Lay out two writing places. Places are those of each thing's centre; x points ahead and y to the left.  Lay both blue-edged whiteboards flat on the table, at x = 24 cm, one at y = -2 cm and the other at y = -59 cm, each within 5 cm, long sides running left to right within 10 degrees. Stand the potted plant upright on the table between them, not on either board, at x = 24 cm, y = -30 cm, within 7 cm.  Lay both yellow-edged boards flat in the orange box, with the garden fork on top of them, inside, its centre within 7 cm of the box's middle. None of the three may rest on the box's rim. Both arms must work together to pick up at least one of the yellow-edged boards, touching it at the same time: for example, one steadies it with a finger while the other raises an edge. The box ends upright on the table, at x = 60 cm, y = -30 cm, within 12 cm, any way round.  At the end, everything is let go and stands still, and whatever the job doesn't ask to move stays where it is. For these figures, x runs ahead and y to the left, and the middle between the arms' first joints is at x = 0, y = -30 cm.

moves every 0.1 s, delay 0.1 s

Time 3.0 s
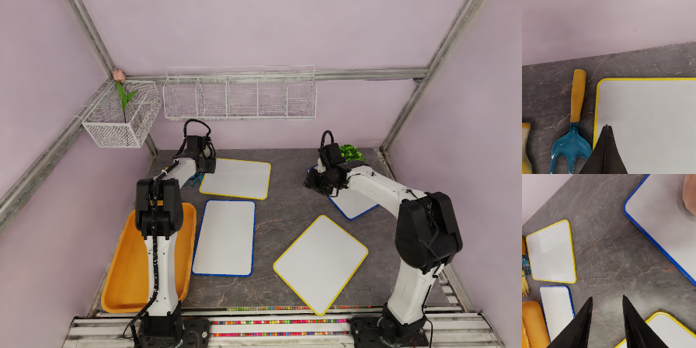C551 R543678379469587540589541480037 L440689417505577563599504487000

R485506497492500502500 L487508501494502498500
R488504497493500502500 L489507500494502498500
R487503501494500502500 L490505504496502499500
R488503501494499502500 L490504504496501499500
R489504499494499502500 L490505502496501499500
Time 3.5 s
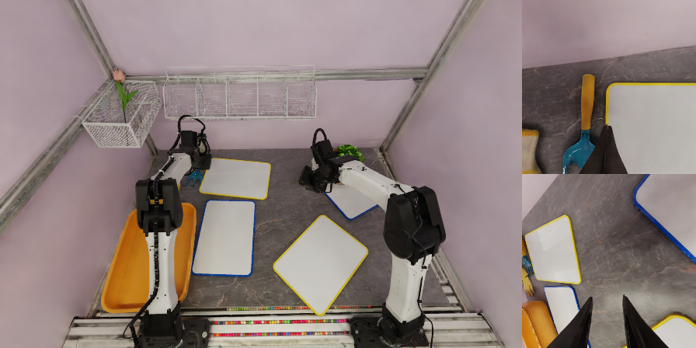C551 R539680380468588534588541477037 L435689419506579561599502487000

R489504498495499502500 L491505502496501499500
R489504498495499501500 L490506501496501499500
R489503499495499501500 L490506502497501499500
R491502499496499501500 L493506500497501499500
R494502497497500501500 L495506499497501499500
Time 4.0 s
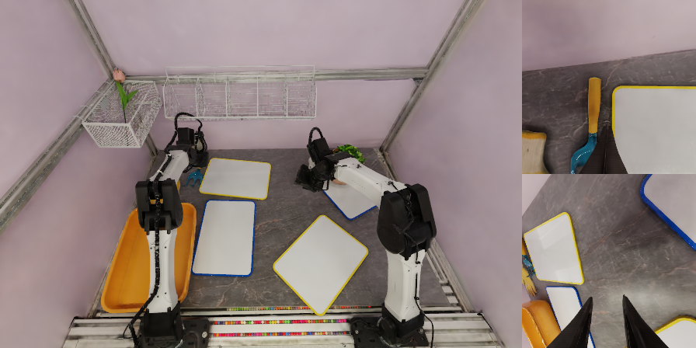C551 R536680381467589531588541476037 L433688421507580559599501488000

R495502496 L497506498497501499500
R496502496 L498506499
R496502496 L498506499
R496502496 L497506500
R496502497 L497505500
